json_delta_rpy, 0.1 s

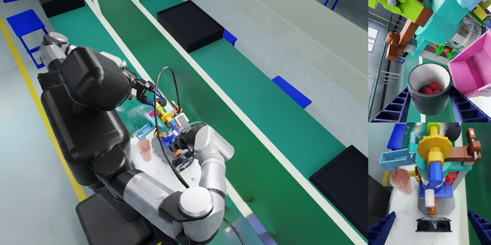R 287 -110 338, -6 71 -70, 100 8 0, 102. L 323 134 271, 38 -86 -35, -58 8 -81, 53. Camera 26 -536 1228, 29 45 -84, 83 -55 0

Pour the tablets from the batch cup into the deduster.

{"left": {"position": {"x": -0.1, "y": 0.0, "z": 0.0}, "rotation": {"roll": 1.5, "pitch": -3.9, "yaw": 0.3}, "grip": 0.36}}
